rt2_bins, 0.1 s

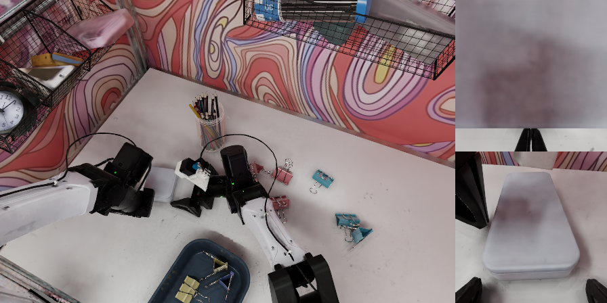R 385 236 13, -22 90 -36, 97 23 -2, 93. L 296 303 23, 23 8 -97, 26 -97 -2, 0. Camera 135 -10 722, 48 21 -85, 40 -92 0

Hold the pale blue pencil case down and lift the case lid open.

0 127 130 127 127 128 129 0 128 128 128 128 128 129 255
